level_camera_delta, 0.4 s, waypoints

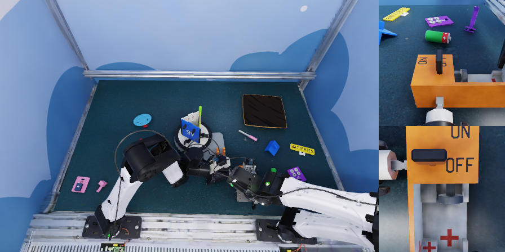R 211 804 253, 1 94 34, 100 0 -2, 39. L 159 815 330, 96 26 -1, -1 -1 -100, 25. Camera 847, 0 82 57, 100 0 0

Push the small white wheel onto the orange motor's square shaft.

R502500499500500500489 L508499500500501500486
